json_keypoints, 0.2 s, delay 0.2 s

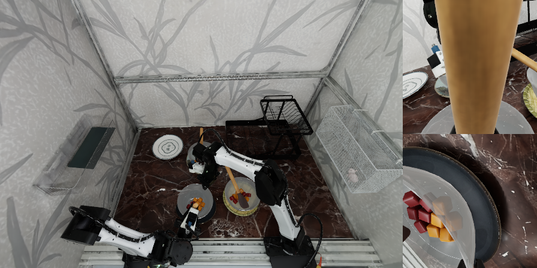R 244 41 91, -25 23 -94, 72 -61 -34, 6. L 122 88 172, 94 -33 -4, -33 -92 -21, 17. Camera -132 36 904, 67 1 -75, -3 -100 -4
{"right": {"points": [274.0, 12.8, 203.8, 234.5, 48.9, 95.6, 253.5, 32.9, 86.5]}, "left": {"points": [9.0, 127.8, 176.7, 116.1, 71.2, 168.2, 128.3, 105.0, 175.9]}}

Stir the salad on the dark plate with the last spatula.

{"right": {"points": [273.7, 13.1, 204.1, 236.1, 47.7, 95.0, 251.7, 34.6, 87.6]}, "left": {"points": [7.6, 123.0, 186.5, 116.8, 72.5, 181.0, 123.6, 91.1, 183.8]}}
